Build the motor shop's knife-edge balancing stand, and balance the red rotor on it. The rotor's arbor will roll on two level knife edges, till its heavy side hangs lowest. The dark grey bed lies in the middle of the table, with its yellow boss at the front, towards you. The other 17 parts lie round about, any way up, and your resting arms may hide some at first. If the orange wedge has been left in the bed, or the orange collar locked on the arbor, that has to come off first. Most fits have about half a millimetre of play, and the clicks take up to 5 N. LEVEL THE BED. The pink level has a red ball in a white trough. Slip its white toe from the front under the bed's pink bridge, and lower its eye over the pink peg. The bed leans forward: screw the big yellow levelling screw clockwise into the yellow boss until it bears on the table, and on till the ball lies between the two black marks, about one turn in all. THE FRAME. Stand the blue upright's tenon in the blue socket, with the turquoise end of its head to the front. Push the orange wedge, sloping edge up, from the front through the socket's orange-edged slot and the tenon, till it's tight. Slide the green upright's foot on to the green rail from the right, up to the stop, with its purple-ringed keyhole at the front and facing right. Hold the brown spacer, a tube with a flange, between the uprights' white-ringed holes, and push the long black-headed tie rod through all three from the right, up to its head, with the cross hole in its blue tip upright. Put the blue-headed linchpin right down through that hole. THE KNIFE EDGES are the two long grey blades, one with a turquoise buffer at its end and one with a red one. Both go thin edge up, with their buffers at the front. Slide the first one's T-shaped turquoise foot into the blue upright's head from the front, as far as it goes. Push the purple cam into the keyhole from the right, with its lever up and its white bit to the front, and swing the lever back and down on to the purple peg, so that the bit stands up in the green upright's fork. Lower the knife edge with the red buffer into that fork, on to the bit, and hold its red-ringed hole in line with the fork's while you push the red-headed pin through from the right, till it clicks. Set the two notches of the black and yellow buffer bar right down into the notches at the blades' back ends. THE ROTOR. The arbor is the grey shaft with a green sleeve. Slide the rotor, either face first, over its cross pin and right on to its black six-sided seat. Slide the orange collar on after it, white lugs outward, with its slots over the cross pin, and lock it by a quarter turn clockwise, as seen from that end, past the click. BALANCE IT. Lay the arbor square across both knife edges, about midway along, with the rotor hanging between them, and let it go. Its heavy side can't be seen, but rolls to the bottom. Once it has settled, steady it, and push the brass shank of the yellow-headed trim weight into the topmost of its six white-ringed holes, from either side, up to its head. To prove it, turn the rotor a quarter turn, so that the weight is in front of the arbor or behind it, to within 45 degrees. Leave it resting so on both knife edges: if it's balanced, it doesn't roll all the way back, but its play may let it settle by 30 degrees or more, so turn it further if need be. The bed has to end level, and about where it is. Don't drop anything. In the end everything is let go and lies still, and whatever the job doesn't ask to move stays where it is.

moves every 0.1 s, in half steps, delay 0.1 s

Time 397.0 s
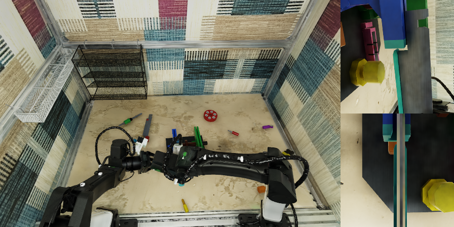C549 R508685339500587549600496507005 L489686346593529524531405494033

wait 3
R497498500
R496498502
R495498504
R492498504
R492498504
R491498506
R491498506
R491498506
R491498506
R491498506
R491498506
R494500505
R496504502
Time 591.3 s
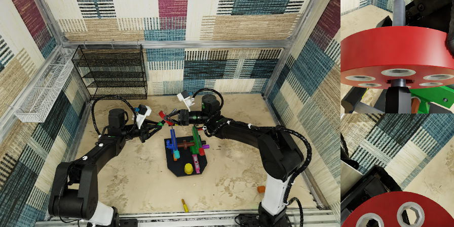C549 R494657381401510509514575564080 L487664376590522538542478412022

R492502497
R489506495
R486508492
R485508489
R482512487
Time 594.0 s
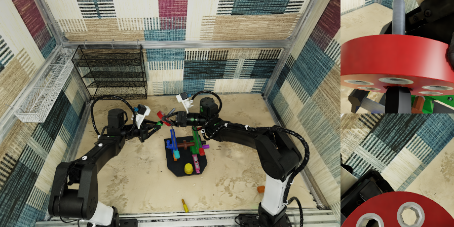C549 R492658382401509514516574565080 L486665377589523540545477413022

R495502486496490499500 L508496496
R497500488496490499500 L506496495
R495498489496488499500 L506496495
R494498488496488499500 L506496495
R491498486496488499500 L506496495
R491498486496488499500 L506496495
R492498487496490499500 L506496495
R492498487496490499500 L506496495
R491498486496490499500 L506496495
R491498486496488499500 L506496495
R492498487496490499500 L506496495
R492496487496490499500 L506496495
R492498487496490499500 L506496495
R491498486496488499500 L506496495
R492498487496490499500 L506496495
R492498487496490499500 L506496495
R492498487496490499500 L506496495
R492498487496490499500 L506496495
R494496488496490499500 L506496495
R497496490496490499500 L506496495
R500496493496488499500 L506496495
R504496495496488499500 L506496495
R505498496496490499500 L506496495
R505500496496490499500 L505496496
R501502496498492499500 L502498497
R498500499
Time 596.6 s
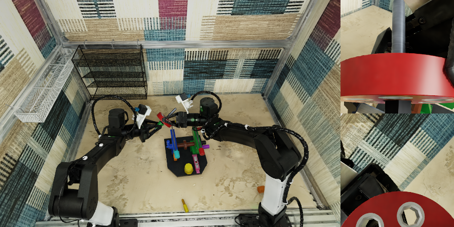C549 R492659380401509509513576564080 L488664377590522538543479412022

R498500503 L494504501
R496500502 L494504501
R498500503 L494504501
R498500503 L496504499
R498500506 L497504500
R498500506 L497504500
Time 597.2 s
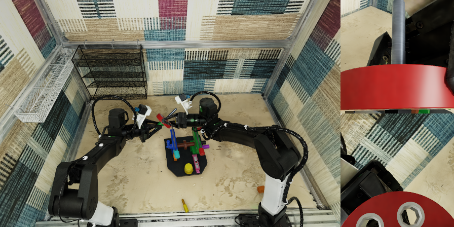C549 R492660379401510508513576564080 L488664377590522538542479412022

R498500506 L496504502
R500498507
R501494506
R503494507
R503494507
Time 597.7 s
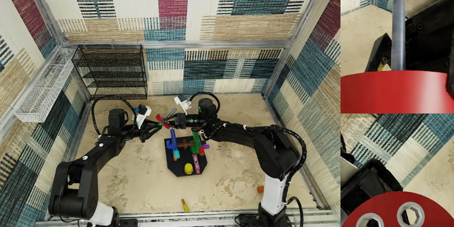C549 R491660379401510508513576564080 L487664377590522538542478412022

R503494507
R505494506
R504494505
R504494505
R502494504
R500496503
R497498500
R494500498500504503500
R491502499
R491502499
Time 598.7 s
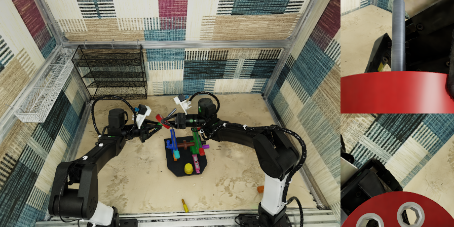C549 R491660379401510508513576564080 L487664377590522538543478412022

R492502497
R494502495
R495502496
R495502496
R495502496
R495502496
R496502495
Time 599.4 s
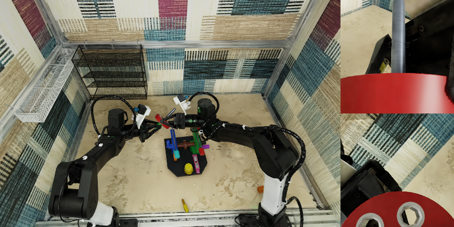C549 R490661380401510509513576564080 L487664377589522539543478413022

R498502496 L502500497
R498500496 L502498497
R498500496 L502498497
R498502496 L502500497
R498502496 L502500497
R498500496 L502500497
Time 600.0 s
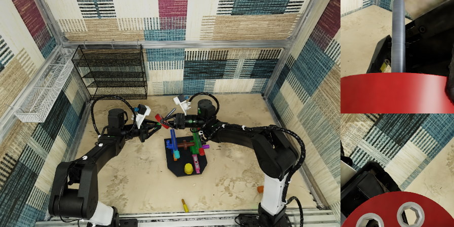C549 R490661380401509510513576564080 L487664377589522539543478413022

R500504500498500499514 L502500497
R500506503498502499514 L502500497
R502510504497502498509
R512516514494504495500 L490496507
R514518515492502494500 L487496511502494501490
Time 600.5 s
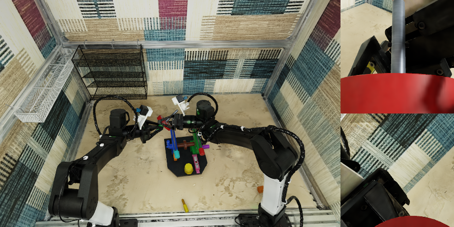C549 R488659378401507510512574566093 L489665375591522536540477412022

R515518513492502494500 L490498510
R515518513492502494500 L493498507
R515518513492502494500 L493498507
R515518513492502494500 L493496507
R512518511492502494500 L493498507
R510516507494500495500 L495496506
R508514506494500495500 L499496504
R505510504 L500496503
R502508501 L502496501
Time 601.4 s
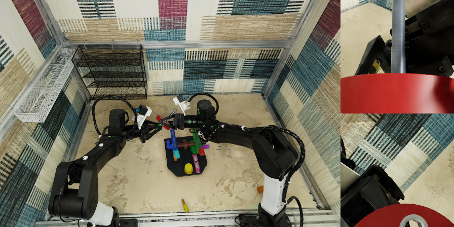C549 R489660379401509510513576564093 L488665376590523537542477412022

L502494501
L502496501
R499496502 L503494500
R499494502 L503494500
L503496500
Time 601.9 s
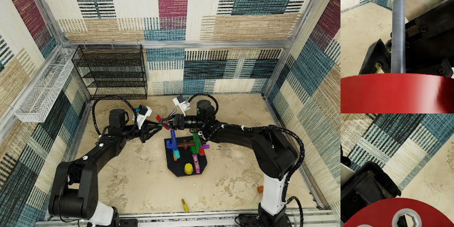C549 R489661379401510509514576563093 L488665376590523538543477413022

L500496500
L500496500
L500496500
R506500499 L502496501
R513500499 L500496500
R528500498 L500496500
R542498493 L500496500
R553500491497502498500 L500496500
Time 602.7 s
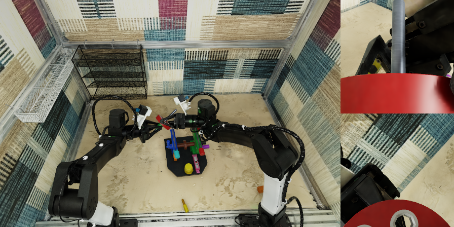C549 R491662380401510510514577563093 L488665376590523538543477413022

R561494490495502496500 L500494500
R574484514487512491500 L501494498
R580478533479518485500 L501494498
R587462540471526479500 L501494498
R590444545468530477500 L501494498
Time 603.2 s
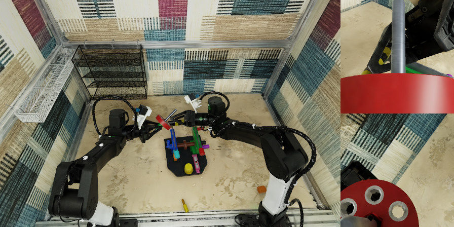C549 R504663385403516515522581555093 L488665376589523538543477413022

R601430538466534475500 L501494498
R609430530464536474500 L501494498
R617440515466538475500 L501494498
R619448507469538478500 L501494498
R623484500469538478500 L503496500
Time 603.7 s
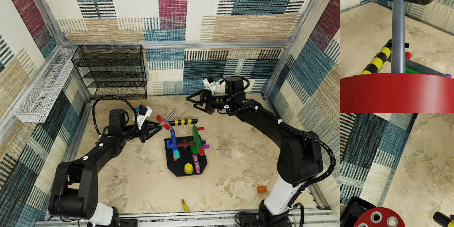C549 R524648396410531532541584534093 L488665376590523538543477413022

R624512498468538479500 L502496501
R628554494464540479500 L500496500
R629578489459540478500
R628590476459538478500
R627598464456538478500
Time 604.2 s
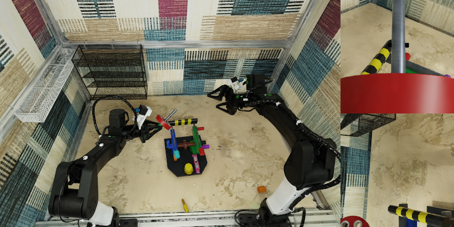C549 R549653400425548545556583504093 L488665376590523537542477412022

R626598448455538480500
R625592440456536483500
R621586427454536484500
R617584417454536484500
R609584401451534487500
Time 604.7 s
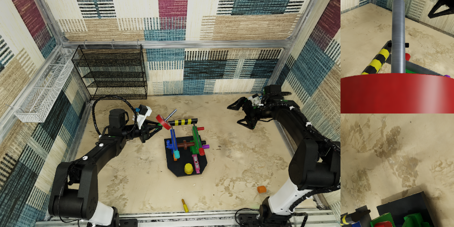C549 R576672394442568546559573466093 L488665376590523537542477412022

R601582390448532487500
R592578379445532490500
R583576368444532492500
R570570355442530498500
R560562348441530500500
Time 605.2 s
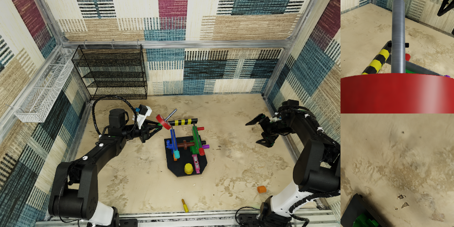C549 R597687377456583535549555433093 L488664376590523537542477412022

R544554340440528504500
R532548333438526507500
R514540330437526512500
R501532331438524514500
R485522336442522520500
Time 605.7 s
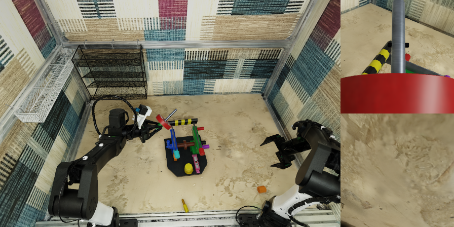C549 R609697352459589517530531410093 L488664376590523537542477412022

R476514342445522522500
R468506363452518522500
R463500380458514521500
R460496405464508519500
R460492422470506518500
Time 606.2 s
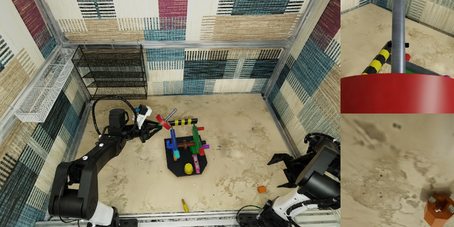C549 R611701332453588504513512401093 L488664376590523537542477412022

R461490438477502515500
R463490446479502515500
R463490451482500512500
R466490455482500512500
R466490458483498513500
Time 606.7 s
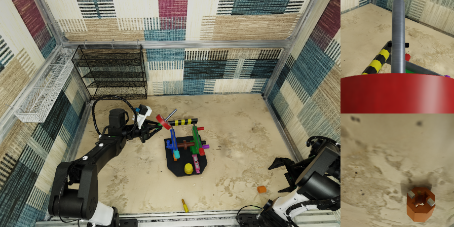C549 R610702328451587502510508401093 L488664376590523537542477412022

R465490460483498513500
R465490460483498513500
R470490463485500511500
R477490474489500509500
R484492484493500507500
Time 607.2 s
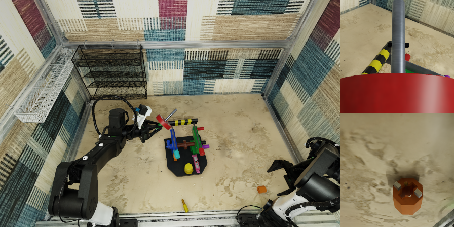C549 R607701325448586498510503401093 L488664376590523537542477412022

R491496491495500504500
R496498495
hold
hold
hold
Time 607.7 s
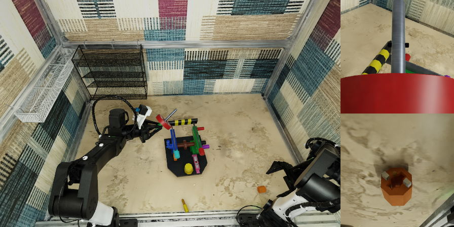C549 R606700323446584495510501401093 L488664376590523537542477412022

hold
R500504503500500497469
R502508504501498496469
R503512507500496493484
R506516509501496491500
R505522514502494487500
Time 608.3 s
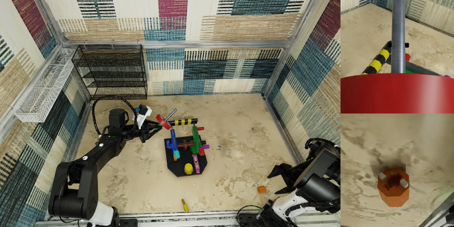C549 R605701322447584494511500401063 L488664376590523537542477412022

R505528514503494485500
R502532514505494486500
R503534517505498489500
R500536517505498489500
R500536517506500492500
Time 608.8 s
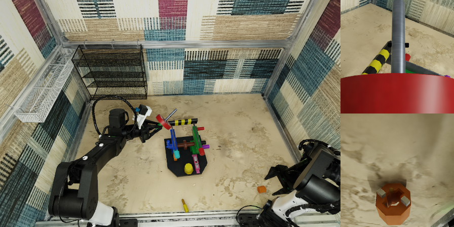C549 R604705322451587492514499401063 L488664376590523537542477412022

R498536516506500492500
R500534517507502493500
R497532518506500495500
R496530516505500496500
R496526516505500496500
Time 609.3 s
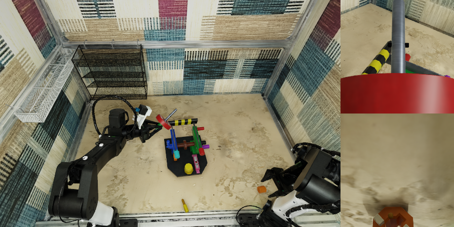C549 R602711322453588492514499401063 L488664376590523537542477412022

R494524515
R495522514
R493520513504500501500
R496516512
R495514514
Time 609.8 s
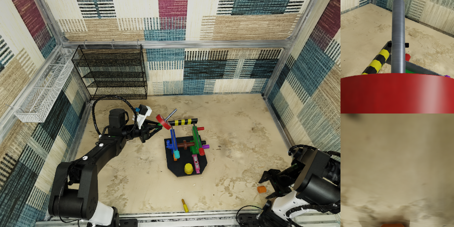C549 R601714322454588492514498401063 L488664376590523537542477412022

R495512514
R495510514
R496510512
R496508512
R496508512
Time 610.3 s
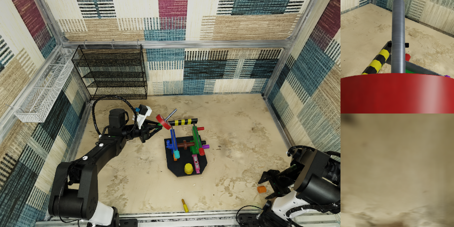C549 R600715321454589492515499401063 L488664376590523537542477412022

R495506514
R497506515
R496506512
R499504509
R499502504
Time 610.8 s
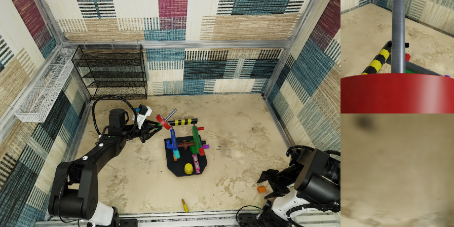C549 R600716323454588493515500401063 L488664376590523537542477412022

hold
hold
hold
hold
R498500499497500500460
R498500499497500500460
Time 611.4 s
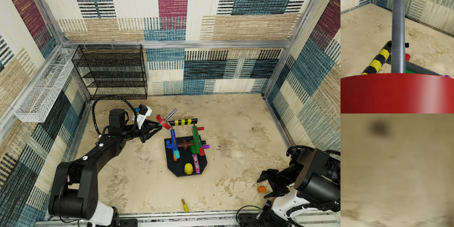C549 R600716323453588494514501401054 L488664376590523537542477412022

R501500498497500500468
R501498498498500499486
R503498500500500500486
R503498500500500500486
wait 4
R500492500
R500488500
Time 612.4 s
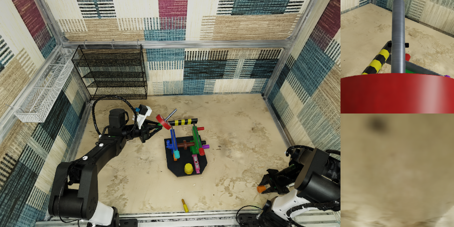C549 R599716323453588493514500401027 L488664376590523537542477412022

R503476507
R506464512505498496490
R513462544517496490490
R517464569529492487490
R518466609543488484490
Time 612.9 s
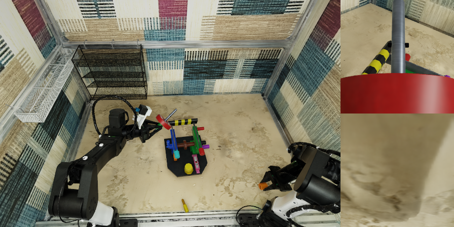C549 R601712326455589495516503401027 L488664376590523537542477412022

R519466637554486483490
R513462663566486481490
R510456675572484483490
R496454680574484487490
R489450682577482489490
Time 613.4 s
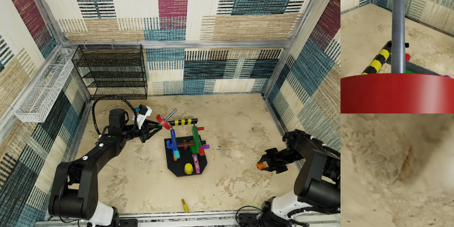C549 R603706349464592517529529409027 L488664376590523537542477412022

R475446679576480493490
R465438675577478496490
R452426670577476499490
R443418664577474499490
R432408653578472502490
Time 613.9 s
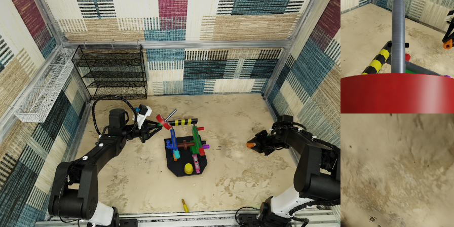C549 R595701375461582542542556428027 L488664376590523537542477412022

R423400644578472505490
R414390633579470507490
R406382624577470509490
R399374612579468510490
R393366600579466513490
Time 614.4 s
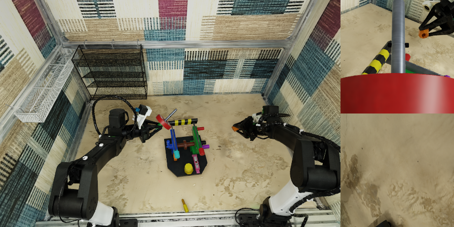C549 R579691394449565557550576458027 L488664376590523537542477412022

R389362585580466516490
R385356575579464517490
R380352557579464517490
R377346544579464520490
R378346526579462520490
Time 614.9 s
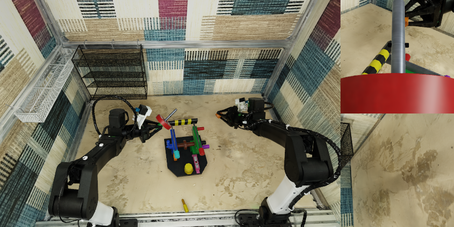C549 R557678405432542560548587493027 L488664376590523537542477412022

R379344514580462523490
R381346498578462525490
R383344485577462526490
R385348469575462527490
R390350458575462527490
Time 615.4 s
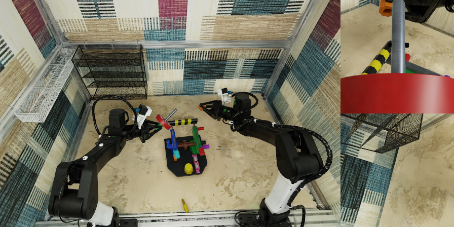C549 R534664405416517551536589529027 L488664376590523537542477412022

R400364450567464526490
R410378447561468524490
R433400456551476522490
R451416465543484519490
R473430476537492517490
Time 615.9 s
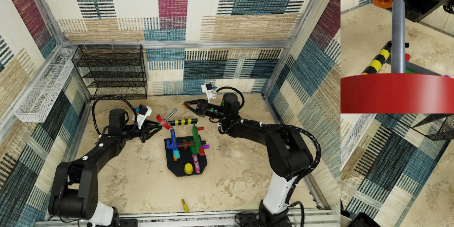C549 R515653397406500534519583553027 L488664376590523537542477412022

R483438483532498513490
R484444484529498514490
R484452484526500512490
R484456484526500512490
R489460485523502512490
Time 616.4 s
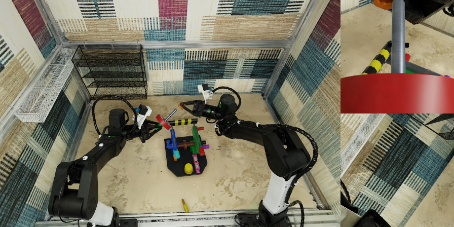C549 R511651394405496530515581557027 L488664376590523537542477412022

R492462487522502511490
R497464490522502511490
R499462494522504511490
R499462494522504511490
R499462494520504510490
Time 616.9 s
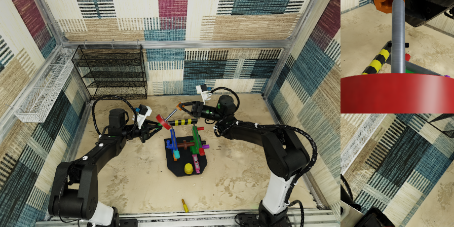C549 R509651393404496529514580558027 L488664376590523537542477412022

R499462494520504510490
R501464496520502510490
R502466497519502508490
R502470497515502506490
R502478497511500505490
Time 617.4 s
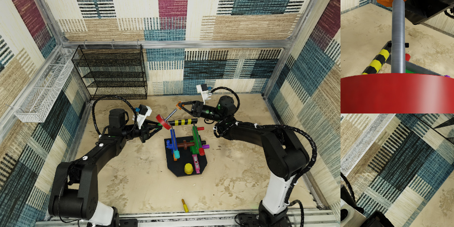C549 R509649393405492530512578562027 L488664376590523537542477412022

R502484497508500503490
R501490498
R501496498
hold
hold
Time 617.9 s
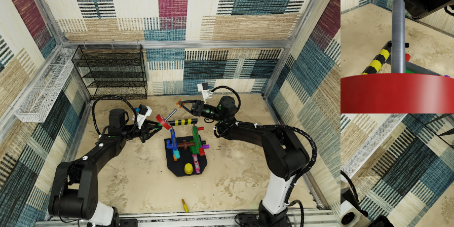C549 R509646393405489530511575565027 L488664376590523537542477412022

hold
R501500496
R500502493
R498504489502498501490
R495502486
R492498487
R491498489
R493498493
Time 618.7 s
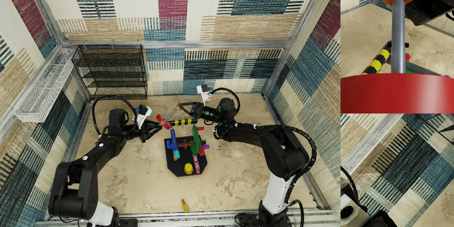C549 R509648391405489529511575565027 L488664376590523537542477412022

R497496498
hold
hold
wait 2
R497498500500502503507
R494498498502500504500
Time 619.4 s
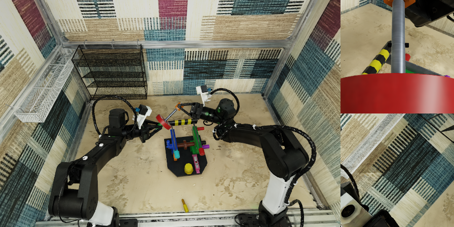C549 R508648390405488529510575565027 L488664376590523537542477412022

R491502496
R491508496
R490516497
R488522496
R488524496
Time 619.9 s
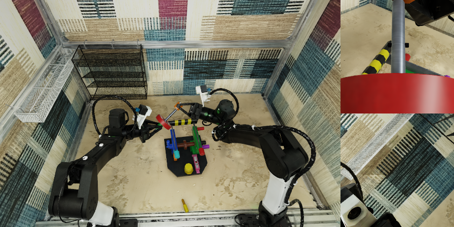C549 R507646389405485529509573568027 L488664376590523537542477412022

R486526495
R486526495494498498500
R488526496495496496500
R488526496494494495500
R488526496494494495500
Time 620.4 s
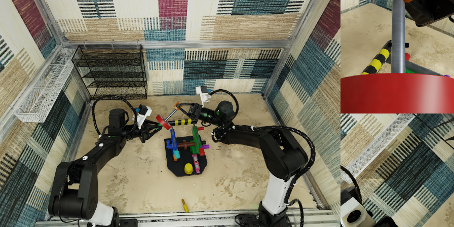C549 R507646389406484530510573568027 L488665376590523537542477412022

R488526496494494495500
R490524497492496497500
R491520496492496497500 L502496501
R492518497495496496500 L503494502
R494516495495496496500 L503494502
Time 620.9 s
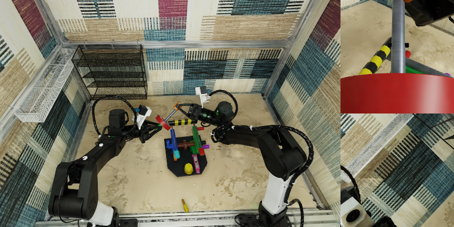C549 R506647390406484531510573568027 L487665376590524537543475413022

R494516495495496496500 L500494503
R494514495495496496500 L500492503
R494514495495496496500 L500494503
R494514495495496496500 L500494503
R494514495495496496500 L500494503
R494512495495496496500 L500494503
R494512495495496496500 L500494503
R494512495495496496500 L500494503
R496510495 L502494501
R496510495 L503494502
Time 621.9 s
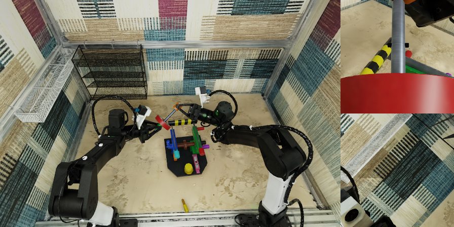C549 R506648390406485531510573567027 L487665376589524538543475413022

R496508495 L503494502
R496506495 L503492502
R496506495 L503492502
R496508495 L503492502
R496508495 L502494501
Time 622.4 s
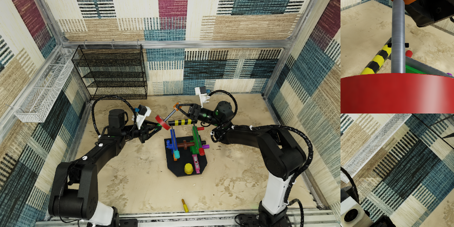C549 R506648390406485531510574567027 L487665376589524538544476413022

R497508493 L502494501
R497508493 L502494501
R496508495 L502494501
R498506496 L502494501
R502504497 L502494501
R506502499 L502494501
R509500501 L503494500
R510500503 L503494500
R514500505 L503494500
R510502503 L503494500
R509504501 L503496500
